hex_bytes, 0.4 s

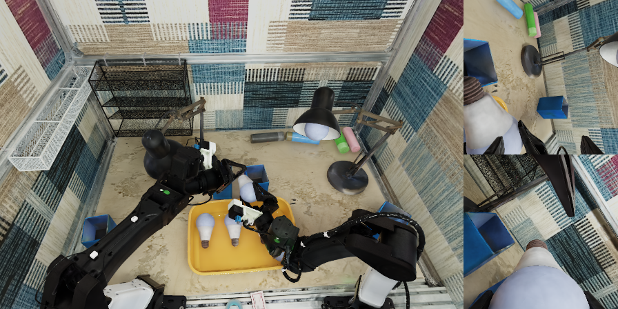R 57 701 447, -37 -4 93, 57 -80 19, 64. L 17 615 460, 80 34 50, 46 -88 -14, 56. Camera 886, 0 76 65, 100 0 0

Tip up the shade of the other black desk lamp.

9FD8568527AE9534E95D282D97161B536862A4A64B
